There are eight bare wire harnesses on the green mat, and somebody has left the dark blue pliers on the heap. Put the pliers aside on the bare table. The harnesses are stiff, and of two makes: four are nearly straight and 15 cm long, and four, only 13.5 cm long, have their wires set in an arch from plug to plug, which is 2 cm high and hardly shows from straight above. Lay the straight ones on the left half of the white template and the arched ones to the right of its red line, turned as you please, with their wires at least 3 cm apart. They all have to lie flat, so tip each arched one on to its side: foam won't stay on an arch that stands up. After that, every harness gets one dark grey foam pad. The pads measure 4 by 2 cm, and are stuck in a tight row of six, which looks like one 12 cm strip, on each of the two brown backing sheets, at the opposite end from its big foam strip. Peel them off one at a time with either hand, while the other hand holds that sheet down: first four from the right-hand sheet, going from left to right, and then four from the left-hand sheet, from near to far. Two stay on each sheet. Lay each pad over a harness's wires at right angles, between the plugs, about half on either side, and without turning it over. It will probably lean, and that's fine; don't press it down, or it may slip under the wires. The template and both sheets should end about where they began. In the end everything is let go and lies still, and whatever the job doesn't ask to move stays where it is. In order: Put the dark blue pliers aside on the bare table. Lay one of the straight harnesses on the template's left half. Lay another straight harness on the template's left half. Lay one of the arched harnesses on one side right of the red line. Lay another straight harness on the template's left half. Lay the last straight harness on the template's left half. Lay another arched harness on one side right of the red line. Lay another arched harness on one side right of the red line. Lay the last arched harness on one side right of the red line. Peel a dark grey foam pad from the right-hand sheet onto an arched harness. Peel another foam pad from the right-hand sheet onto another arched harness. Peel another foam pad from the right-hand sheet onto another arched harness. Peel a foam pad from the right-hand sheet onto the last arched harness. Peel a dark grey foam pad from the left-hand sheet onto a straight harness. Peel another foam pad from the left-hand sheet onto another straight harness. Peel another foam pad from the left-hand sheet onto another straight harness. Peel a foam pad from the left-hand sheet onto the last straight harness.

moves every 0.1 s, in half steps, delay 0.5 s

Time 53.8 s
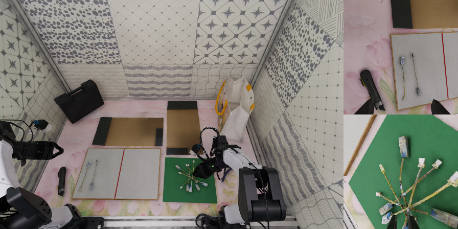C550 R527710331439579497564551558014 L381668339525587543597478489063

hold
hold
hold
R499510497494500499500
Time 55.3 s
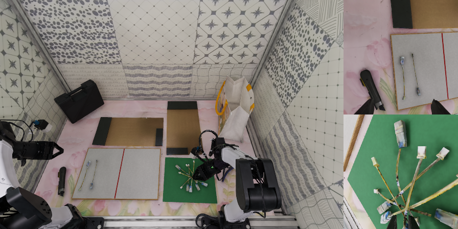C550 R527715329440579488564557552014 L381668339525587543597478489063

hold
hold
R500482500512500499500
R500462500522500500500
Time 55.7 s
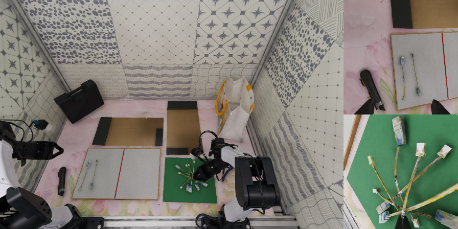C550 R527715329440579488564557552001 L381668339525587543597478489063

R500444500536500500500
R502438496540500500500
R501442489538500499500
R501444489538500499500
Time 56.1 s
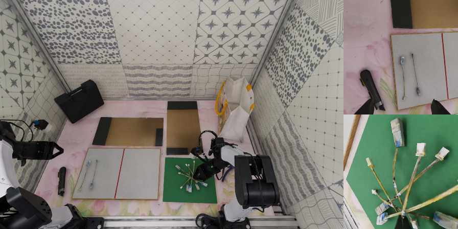C550 R527715329440579488564557552001 L381668339525587543597478489063

R503446490539500502500
R502446492539500502500
R501468494527500500500
R500488496513500500500
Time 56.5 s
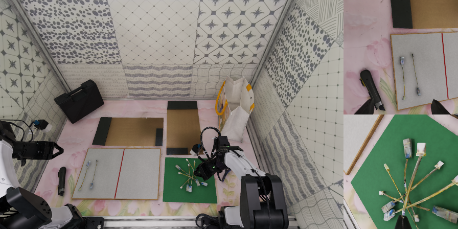C550 R527704331439579506563544564001 L381668339525587543597478489063

R500506496
R500510496
R500508496
R501508498
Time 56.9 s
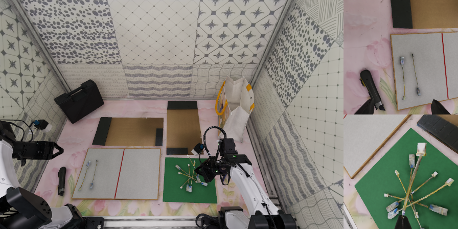C550 R527694330438575522563530572001 L381668339525587543597478489063

R502506501
R501500503
R500498504
R500496504
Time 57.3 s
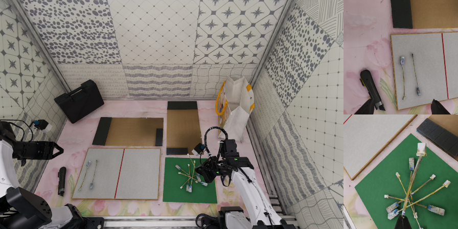C550 R527694329438575523563530572001 L381668339525587543597478489063

R502498505
R501498503
hold
hold
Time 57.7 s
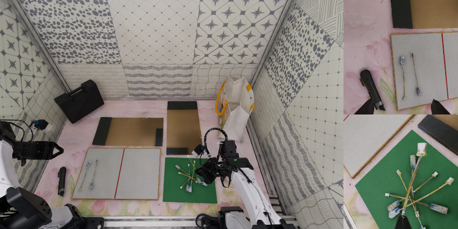C550 R527695329438576522563530572001 L381668339525587543597478489063

hold
R476506513500496487500
R451510522502492474500
R431512535505490462500
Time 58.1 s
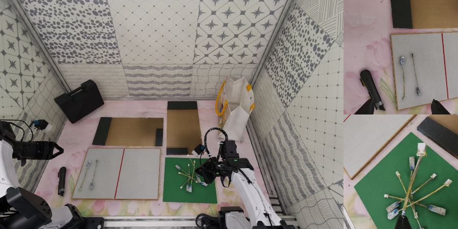C550 R527695329438575523563529572001 L381668339525587543597478489063

R433506554512496459500
R438502567520500456500
R438504570524500456500
R438504567526498457500
R438504567528496458500
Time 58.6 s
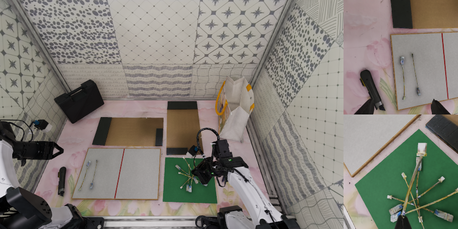C550 R520698328444581516558525578001 L381668339525587543597478489063

R436504566532494458500
R433504563534490459500
R432504560537488461500
R433502558539486461500
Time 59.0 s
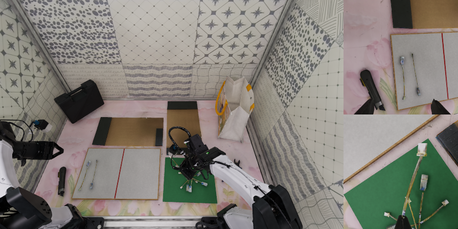C550 R508700334461591517554507584001 L381668339525587543597478489063

R435500559541482462500
R433500558543478463500
R433500558545476464500
R432500556544474466500
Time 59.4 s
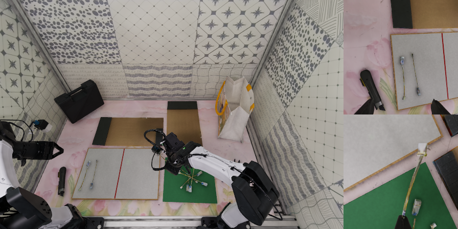C550 R496702341478594526545486588001 L381668339525587543597478489063

R430500555546474467500
R428498556546472469500
R428502556548470470500
R429504554547470472500
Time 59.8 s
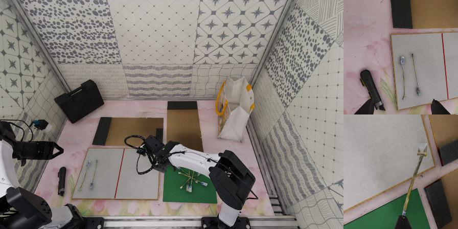C550 R484704347490591540531465589001 L381668339525587543597478489063

R446500545537478480500
R457502537528486485500
R466504532521492488500
R465512530517494488500
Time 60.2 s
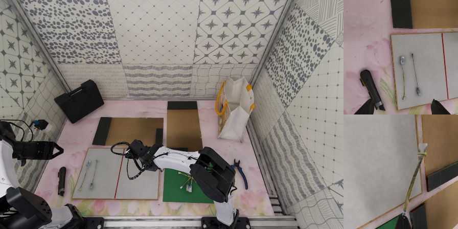C550 R475706353495585553514448585001 L381668339525587543597478489063

R468520524514494489500
R476516517512494490500
R482512513509496491500
R483510512508498493500
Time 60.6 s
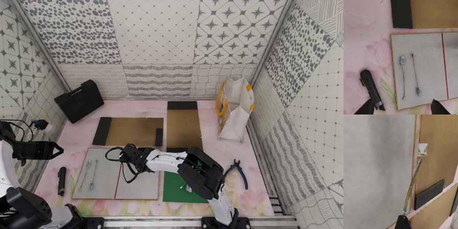C550 R467709358496577564498436577001 L381668339525587543597478489063

R483512512508500493500
R487516509506500492500
R489514508505500494500
R490512506505500494500
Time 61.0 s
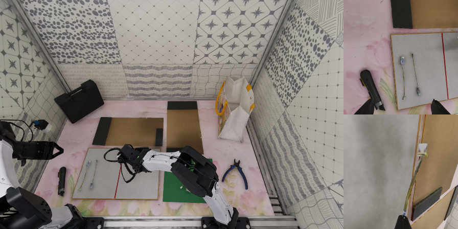C550 R465713360497576565493435576001 L381668339525587543597478489063

R490510506505498494500
R490512506505498494500
R491514504505500494500
R490510506505500494500
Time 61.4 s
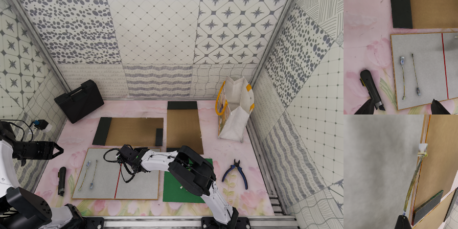C550 R464715361498576565492435576001 L381668339525587543597478489063

R490506506505500494500
R490502506506500496500
R494502504506500496500
R494504504505500494500
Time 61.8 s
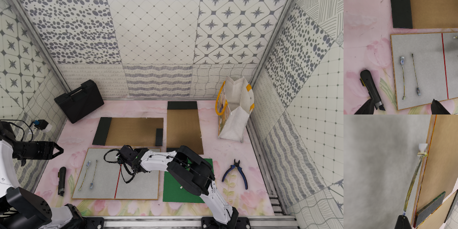C550 R464716361498576565492435576001 L381668339525587543597478489063

R494502504504500496500
R495500502
hold
hold
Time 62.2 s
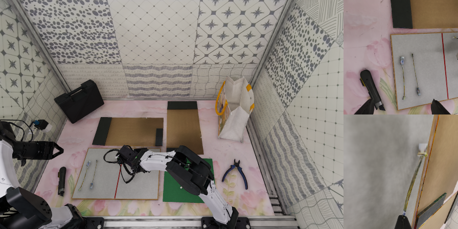C550 R464717361499576565491435576001 L381668339525587543597478489063

hold
hold
R503502499500500500514
R503502499500500500510
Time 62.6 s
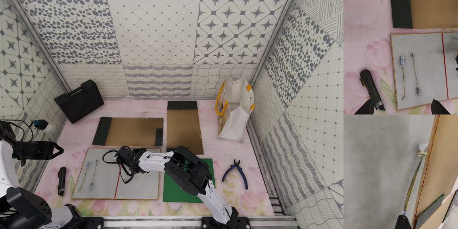C550 R463717361500575566490434574001 L381668339525587543597478489063

R503502499500500500506
hold
hold
hold
